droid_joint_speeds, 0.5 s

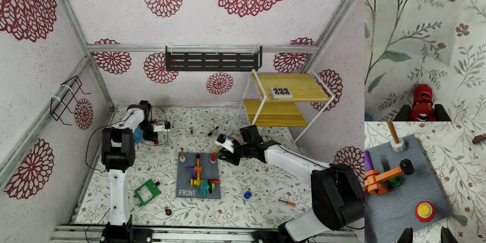R joints 19 94 56 -20 -32 -38, 335 -98 107, 27 63 -73, 91 -40 -1, 33. L joints -2 134 111 -64 14 74, 464 243 49, 5 -25 -97, -98 -21 0, 24. Camera -74 76 833, 65 2 -76, 2 -100 -1

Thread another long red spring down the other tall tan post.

[0.00, 0.00, 0.00, 0.00, 0.00, 0.00, 0.65, -0.05, -0.13, 0.17, -0.34, 0.00, -0.08, 1.00]
